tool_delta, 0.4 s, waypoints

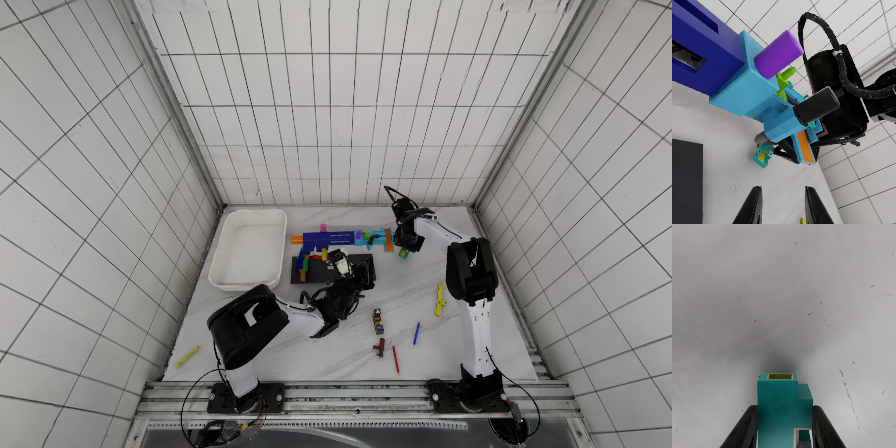R 272 844 608, 18 94 28, 86 -1 -50, 32. L 96 714 453, 48 10 87, 61 -75 -25, 22. Camera 893, 0 76 65, 100 0 0

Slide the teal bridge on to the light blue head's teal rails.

R503498493502501500468 L500500500500500500499
